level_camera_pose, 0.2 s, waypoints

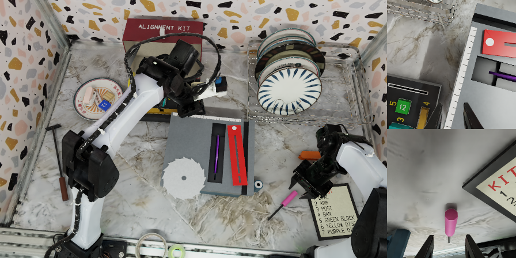R 326 843 197, -25 94 -22, 66 0 -75, 36. L 31 715 410, 49 87 8, 17 0 -99, 25. Camera 887, 1 90 43, 100 -1 0
R582711299475594478566500425036 L508679352549587508517500401025

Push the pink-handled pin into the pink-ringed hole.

R582711299475594478567500425036 L508679352550586508516500401026
